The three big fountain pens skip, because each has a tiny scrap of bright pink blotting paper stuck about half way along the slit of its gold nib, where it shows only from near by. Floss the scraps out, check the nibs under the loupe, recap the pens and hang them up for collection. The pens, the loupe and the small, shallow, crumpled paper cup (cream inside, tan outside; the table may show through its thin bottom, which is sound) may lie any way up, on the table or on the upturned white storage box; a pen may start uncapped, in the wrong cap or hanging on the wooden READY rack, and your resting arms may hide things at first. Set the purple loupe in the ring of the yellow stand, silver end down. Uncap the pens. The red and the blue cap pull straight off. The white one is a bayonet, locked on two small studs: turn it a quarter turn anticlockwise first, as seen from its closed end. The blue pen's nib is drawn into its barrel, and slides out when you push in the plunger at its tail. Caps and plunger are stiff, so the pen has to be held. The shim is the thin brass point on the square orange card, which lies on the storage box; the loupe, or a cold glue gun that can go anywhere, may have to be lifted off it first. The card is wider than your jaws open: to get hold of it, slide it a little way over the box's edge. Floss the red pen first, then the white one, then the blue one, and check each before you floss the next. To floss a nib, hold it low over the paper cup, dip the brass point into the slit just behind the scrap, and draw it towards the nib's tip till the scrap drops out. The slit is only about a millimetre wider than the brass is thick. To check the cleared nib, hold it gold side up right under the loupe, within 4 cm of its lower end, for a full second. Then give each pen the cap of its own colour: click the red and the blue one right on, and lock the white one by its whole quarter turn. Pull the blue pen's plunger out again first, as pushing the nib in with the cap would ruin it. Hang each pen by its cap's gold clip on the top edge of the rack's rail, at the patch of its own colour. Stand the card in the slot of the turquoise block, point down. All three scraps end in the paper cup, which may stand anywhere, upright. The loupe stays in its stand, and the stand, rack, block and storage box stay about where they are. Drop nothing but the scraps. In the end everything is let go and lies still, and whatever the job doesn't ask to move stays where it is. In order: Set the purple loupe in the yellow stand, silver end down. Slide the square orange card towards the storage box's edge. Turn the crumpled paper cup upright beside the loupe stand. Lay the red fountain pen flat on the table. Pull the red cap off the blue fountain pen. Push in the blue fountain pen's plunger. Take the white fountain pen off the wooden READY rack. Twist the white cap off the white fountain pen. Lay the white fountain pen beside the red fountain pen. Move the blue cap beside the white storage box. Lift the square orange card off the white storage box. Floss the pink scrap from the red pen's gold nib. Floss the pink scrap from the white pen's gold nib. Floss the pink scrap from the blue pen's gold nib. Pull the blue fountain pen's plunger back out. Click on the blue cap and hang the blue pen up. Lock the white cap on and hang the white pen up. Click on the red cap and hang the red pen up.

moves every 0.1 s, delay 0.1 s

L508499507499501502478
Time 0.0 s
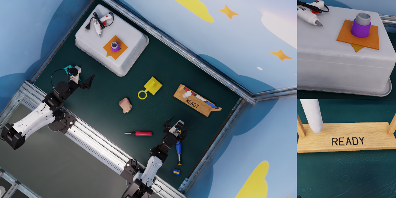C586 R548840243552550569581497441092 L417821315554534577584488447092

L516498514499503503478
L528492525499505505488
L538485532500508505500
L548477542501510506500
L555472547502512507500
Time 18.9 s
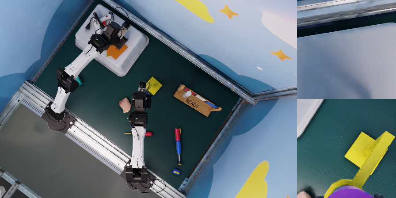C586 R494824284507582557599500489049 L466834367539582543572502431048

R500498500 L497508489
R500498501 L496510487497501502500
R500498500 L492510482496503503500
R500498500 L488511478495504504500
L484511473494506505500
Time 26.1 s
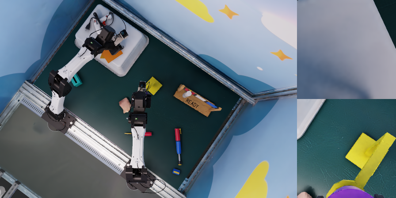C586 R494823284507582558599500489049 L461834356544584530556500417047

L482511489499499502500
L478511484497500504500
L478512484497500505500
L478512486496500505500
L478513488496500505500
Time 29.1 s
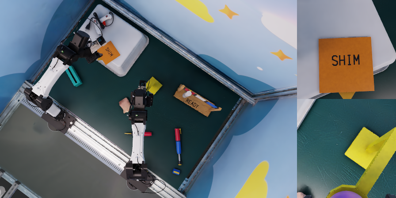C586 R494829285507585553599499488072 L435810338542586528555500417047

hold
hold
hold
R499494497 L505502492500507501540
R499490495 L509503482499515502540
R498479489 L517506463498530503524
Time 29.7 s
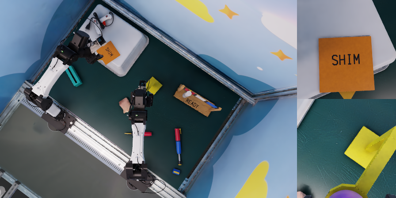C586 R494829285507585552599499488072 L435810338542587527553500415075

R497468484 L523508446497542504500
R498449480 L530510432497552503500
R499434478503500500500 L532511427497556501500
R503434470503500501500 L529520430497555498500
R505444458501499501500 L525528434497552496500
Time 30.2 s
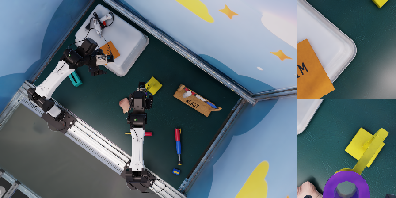C586 R494814281507584554599499489072 L444813318546589500504498400087

R509467439500497501500 L522543439496547495500
R511482428500496501500 L520555443495543494500
R514493421502495502500 L522560448495540492500
R511497422503493502500 L524560451496539489500
R509501428504492503500 L526557453496537486500
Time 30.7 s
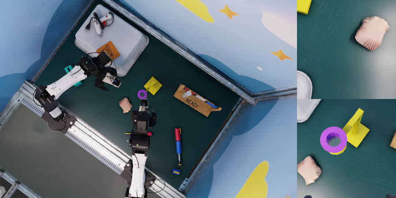C586 R499800254506580559600499491072 L451835294540585466446492416087

R506506432503491503500 L526555453496536485500
R503523445502492503500 L522543461496529486500
R499538457500492503500 L518533468497523488500
R495544474499493503500 L511516480497514491500
R496537489500494503500 L506506488498508494500
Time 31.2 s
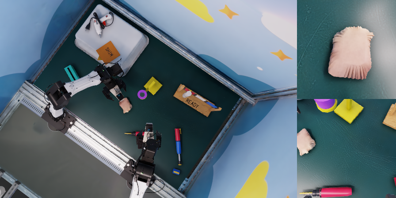C586 R503805232503579561600500495072 L458852282536580451422497438087

R497519500503495502500 L502502491497504497500
R498507504504497501500 L500502491497503499500
R497501505505497501500 L498502491496502500500
R497501504504498501500 L498502491496502500500
R497503502503498502500 L498503492497501501500
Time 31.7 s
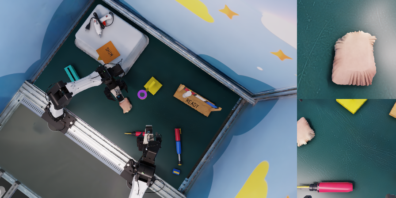C586 R503811230501579561600500498072 L460852281537578450419501442087

R497504502502499502500 L498503493
R498503501 L498502496
hold
hold
hold
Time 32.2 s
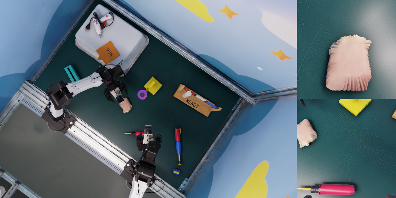C586 R502812230499578562600501499072 L460853279537577448418500443087

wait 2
L501504498500501501500
L502508495
L505516490500503500500
L508521485500504500500
L511524484
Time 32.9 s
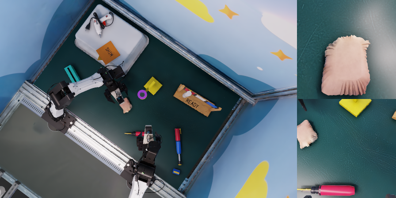C586 R502812230499578563600502499072 L460856277534577446417498444087

L513524484
L513519488
L513515492501498497500
L511509497502498497500
L509505499501498497500
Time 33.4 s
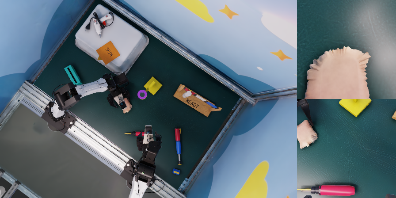C586 R502812230499578563600502499072 L462864270532577445415497447087

L508501501
L506500501
L504500501
L503500500
L503500500
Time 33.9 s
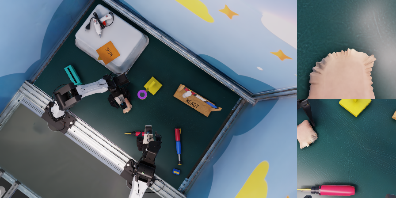C586 R502812230499578563600502499072 L463865270533577446416498446087

L502500500
L501501500500500500495
L501501500500500500495
L500500500500500500492
L500500500500500500492
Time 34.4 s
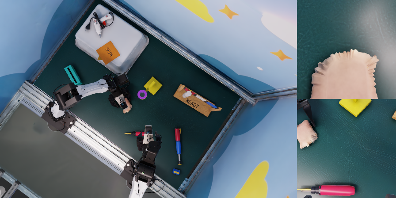C586 R502812230499578563600502499072 L464865270534577446416499445083

L500499500501500500492
L500499500501500500492
L500499500501500500492
L500499501500500500492
L500499501501500500492
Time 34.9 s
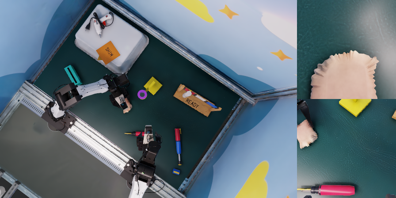C586 R502812230499578563600502499072 L464865270534577446416498446068

L500499501501500500492
L500499501501500500492
L500499501500500500492
L500499501500500500492
L500499501501500500492
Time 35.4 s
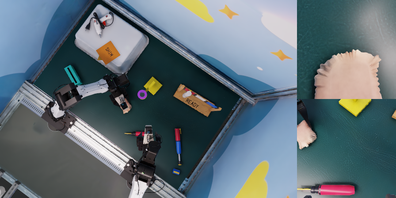C586 R502812230499578563600502499072 L464865270534577446416498446057

L501499501501500500495
L501499501501500499495
L501499501501500499506
hold
hold
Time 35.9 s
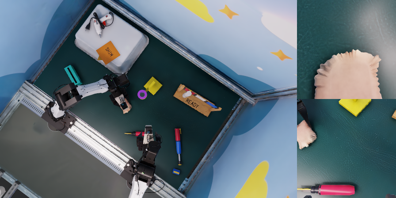C586 R502812230499578563600502499072 L464865270534577446416498446057

hold
R497500502503494498516 L500492501
R494500503506489496516 L500485501
R488499507514477491509 L500471499499496500500
R482494512522466486500 L501457498499492500500
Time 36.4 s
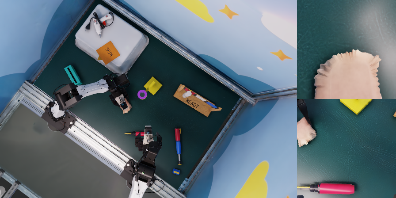C586 R502814229498578563600500503087 L463865270533577446416498445057

R478491516528458480500 L503449494494478501500
R475486519533454476500 L504450490490466502500
R473484521536453472500 L502457484481456504500
R472482521539453470500 L507462484475450503500
R472480520542454467500 L513461486468449500500
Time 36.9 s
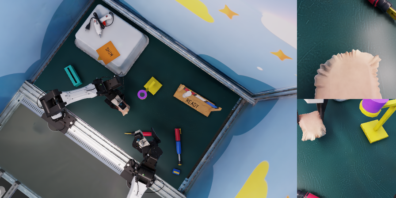C586 R496817232481560577587474542088 L461850265547575452438489422057

R473479518544455465500 L517457488463449497500
R472478516547458463500 L520453488457452495500
R472478515549459462500 L520449488453456492500
R472479513550462461500 L520446487448462491500
R473478512551464460500 L518443487445467489500
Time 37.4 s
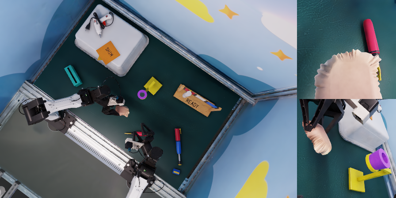C586 R487816238459534585544426551088 L461841258571558460493449414057

R477480509544470466500 L518440486442473489500
R480479506539475471500 L515438486440478488500
R484481502528483480500 L514435485438485487500
R488483499520488487500 L511434485437491487500
R491489498512492493500 L509440488447496487500
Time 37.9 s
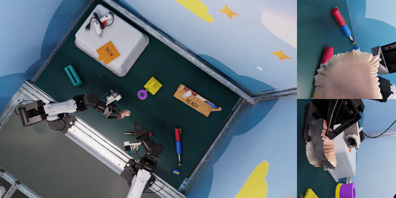C586 R482813242444516581504403523088 L464829251587527458514406469057

R493494498507494496500 L505449491457499488500
R494497499504496498500 L502459495473500489500
R494499499502496498500 L501469498485500490500
R495500499501497499500 L501478501493500492500
R497500499 L501486501497499494500
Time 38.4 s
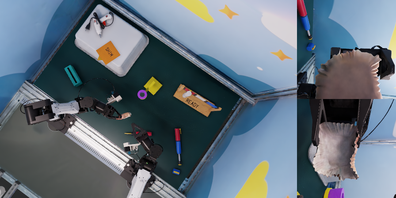C586 R481811241441513579499401515088 L466817248589502455508401512057

L501491502499499495500
L501492502500499495500
L501493501501499496500
L500495501501500497500
L500496501
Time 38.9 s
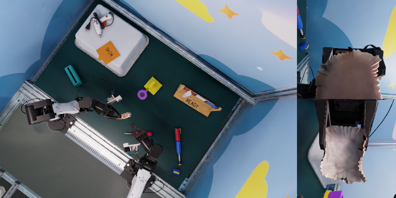C586 R480811241439513579498401515088 L466815248589498454505401514057

L500498501
hold
hold
hold
hold
R496501505
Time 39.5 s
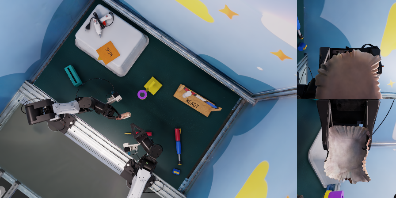C586 R480811241439513579498401515088 L466814248589496454503401514057

R492502509
R485504518
R483504525501503499500
R484503530502505499500
R488499531503506499500
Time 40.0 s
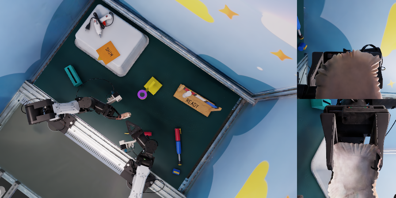C586 R472815245435515574498402518088 L466814248589497454503401514057

R495494528504507499500
R499488524505507499500
R503487517505506500500
R503488511505505500500
R502489508505503500500 L500499498
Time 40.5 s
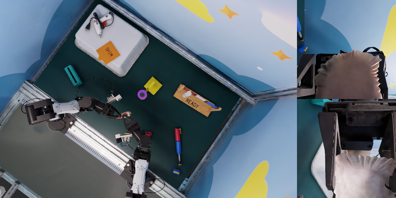C586 R469817252438517576497402519088 L466814249590497456503401514057

R503490506504503500500 L500499497
R504491506504503500500 L500499498
R503491505503502500500
R503492504503502500500
R502494503
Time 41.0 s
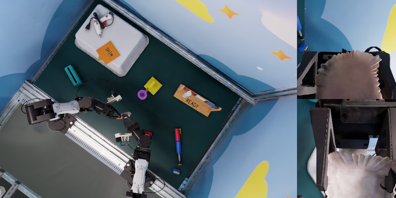C586 R469815253439515578497401517088 L466814248589497455504401514057

R501497502501501500495
R501499501500500500495
R500500500500500500492
R500500500500500500492
R500501499500500500492
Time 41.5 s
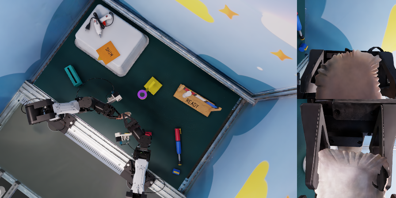C586 R469814254440514579498401515079 L466814248589497455504401514057

R500501499500500500492
R500501499500500500492
R500501499500500500492
R500502499499500500492
R500502499499500500492
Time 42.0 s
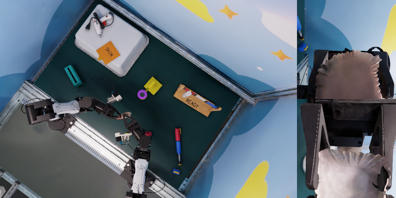C586 R469814254440514579498401515063 L466814248589497455503401514057

R499501499500499501492
R499501499500499500492
R499501499500499500492
R499500499500499500495
R499500499500499500495
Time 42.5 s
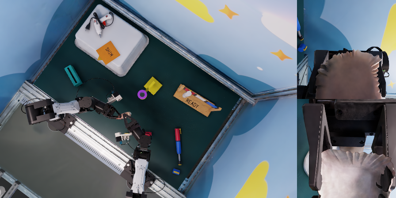C586 R469814254440514579498401516058 L466814248589497455503401513057

R499500499500499500506
hold
hold
hold
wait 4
L500501500500499500522
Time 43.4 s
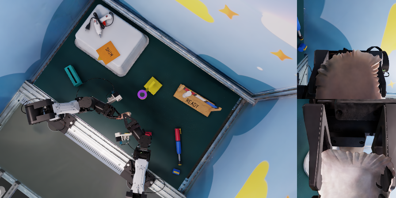C586 R469814254440514579498401516058 L466814248589497455503401513057

L500502500500499500522
L500501500500500500514
R502501501
R502501502
R502501502
R503501502
R503501502
R502501501 L496500502
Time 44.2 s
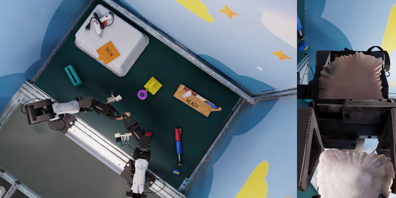C586 R468814253438514578498401516058 L466814248589497455504401514077

L490501505
L479501511
L470500515
R500504501496502502500 L465495520506496498500
R500506502492503505500 L464494519511494498500
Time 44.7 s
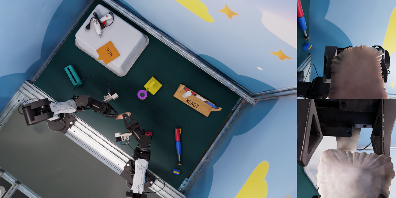C586 R469814254440514578498401516058 L460816252590499457505401514077

R500516504479507512500 L466495522523488502500
R499525506466511518500 L470502525532483506500
R499531509456516523500 L472512529539481514500
R501535511450520525500 L474523533542479521500
R503541510447525525500 L475527538545481529500
